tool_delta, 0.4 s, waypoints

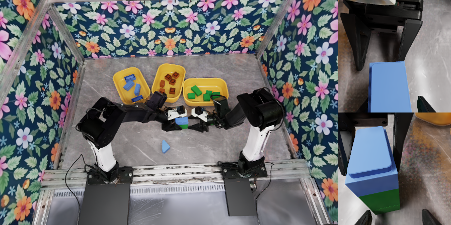R 102 876 412, -91 40 4, 9 9 99, 56. L 42 846 391, 77 63 -6, 1 -11 -99, 50. Camera 896, -1 88 48, 100 1 0

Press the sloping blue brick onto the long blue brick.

R586495457492517489499 L509481426520507499501
